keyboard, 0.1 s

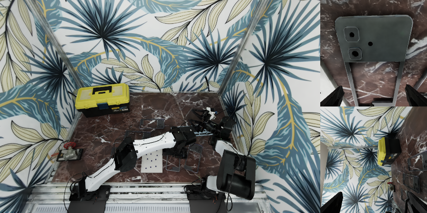R 182 651 451, -80 1 60, 0 100 -2, 93. L 84 847 299, -1 100 0, 99 1 -15, 93. Camera 878, 0 78 62, 100 0 0

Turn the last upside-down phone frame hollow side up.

L> f3
